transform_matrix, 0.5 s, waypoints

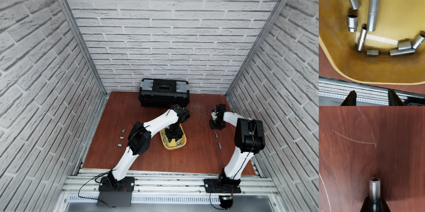R 392 -362 16, 21 -9 -97, -1 -100 10, 11. L 234 -24 110, -27 1 -96, 21 -97 -7, 41. Camera -113 66 891, 63 0 -78, 1 -100 1
right matrix: 0.977 -0.008 0.212 0.392 0.013 -0.995 -0.095 -0.362 0.212 0.095 -0.973 0.016; gripper: 0.011
left matrix: 0.939 0.215 -0.268 0.234 0.225 -0.974 0.006 -0.024 -0.260 -0.066 -0.963 0.110; gripper: 0.041

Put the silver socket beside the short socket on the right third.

right matrix: 0.966 -0.012 0.257 0.399 0.011 -0.996 -0.089 -0.365 0.257 0.089 -0.962 0.017; gripper: 0.004
left matrix: 0.938 0.212 -0.275 0.233 0.225 -0.974 0.015 -0.023 -0.265 -0.076 -0.961 0.107; gripper: 0.042
